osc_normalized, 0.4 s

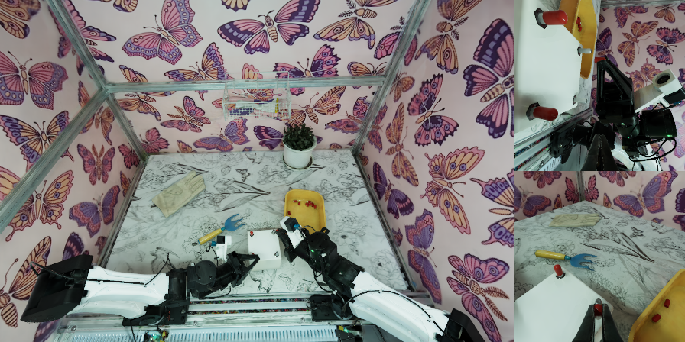R 205 -111 150, 69 65 -32, 68 -73 0, 8. L 113 -27 169, 48 -85 -22, 11 -20 97, 0. Camera -134 -38 874, 65 0 -76, -2 -100 -2

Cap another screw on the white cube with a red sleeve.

[0.013, 0.019, -0.035, -0.001, 0.009, 0.000, 0.88, 0.000, 0.000, 0.000, 0.000, 0.000, 0.000, 1.00]
